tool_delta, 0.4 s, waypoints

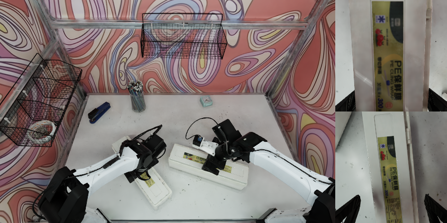R 167 750 366, -36 91 23, 43 -6 90, 94. L -123 799 349, -20 94 28, 78 -2 63, 93. Camera 880, 0 77 64, 100 0 0

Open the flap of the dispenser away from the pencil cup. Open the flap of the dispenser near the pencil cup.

R485502514510493490501 L517492455501501500501
